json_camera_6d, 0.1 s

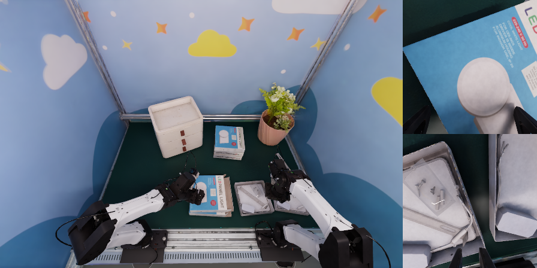R 347 308 807, 6 59 81, 97 14 -18, 19. L -31 293 832, 44 24 86, 86 17 -49, 92. Camera 897, 1 -65 -76
{"right": {"position": [0.347, 0.308, 0.807], "rotation": [0.214, -0.797, 0.565, 0.975, 0.136, -0.177], "gripper": 0.019}, "left": {"position": [-0.031, 0.293, 0.832], "rotation": [0.268, -0.954, 0.132, 0.857, 0.173, -0.486], "gripper": 0.092}}

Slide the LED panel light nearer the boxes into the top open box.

{"right": {"position": [0.350, 0.296, 0.819], "rotation": [0.021, -0.783, 0.622, 1.000, 0.010, -0.020], "gripper": 0.019}, "left": {"position": [-0.050, 0.315, 0.840], "rotation": [0.307, -0.931, 0.195, 0.875, 0.196, -0.442], "gripper": 0.093}}
